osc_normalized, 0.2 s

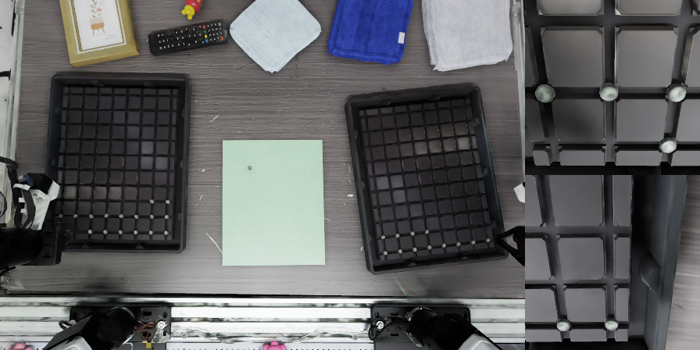R 179 -450 75, -1 0 -100, 11 -99 0, 29. L 177 401 58, -2 0 -100, -1 -100 0, 7. Camera 259 27 609, 7 -1 -100, 1 -100 1

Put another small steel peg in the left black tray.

[0.000, 0.000, 0.000, 0.000, 0.000, 0.000, 0.36, 0.002, 0.004, -0.044, 0.000, 0.000, 0.000, 1.00]
